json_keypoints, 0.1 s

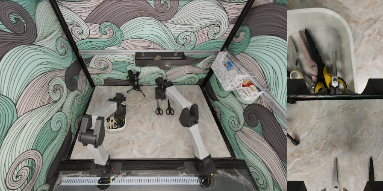R 499 -79 78, 45 5 -89, 1 -100 -5, 32. L 335 236 46, 28 -2 -96, 0 -100 2, 35. Camera -124 62 878, 65 -1 -76, -1 -100 0
{"right": {"points": [444.5, -85.1, 185.3, 498.6, -52.9, 79.9, 498.9, -105.3, 77.0]}, "left": {"points": [301.0, 237.8, 161.0, 335.1, 208.4, 46.5, 334.9, 263.0, 45.4]}}

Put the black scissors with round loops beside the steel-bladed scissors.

{"right": {"points": [445.4, -84.8, 182.6, 498.7, -53.0, 76.6, 498.9, -105.1, 73.9]}, "left": {"points": [301.6, 237.7, 160.6, 337.3, 210.8, 46.0, 336.6, 265.1, 45.9]}}
